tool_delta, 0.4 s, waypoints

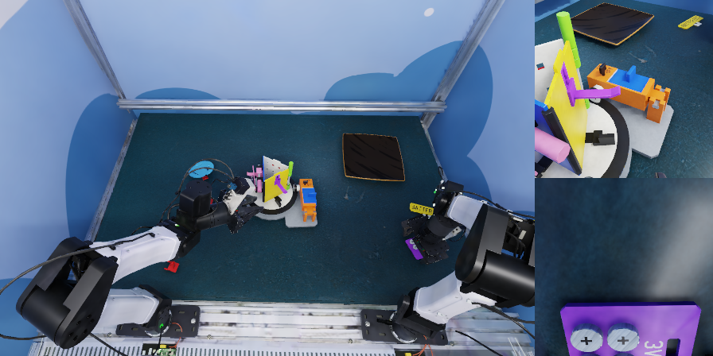R 430 833 328, 0 100 1, 31 1 -95, 80. L -33 702 398, 82 35 45, 48 0 -88, 29. Camera 847, 0 82 57, 100 0 0

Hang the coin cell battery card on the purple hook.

R497503503499499499495 L500500500500500500501
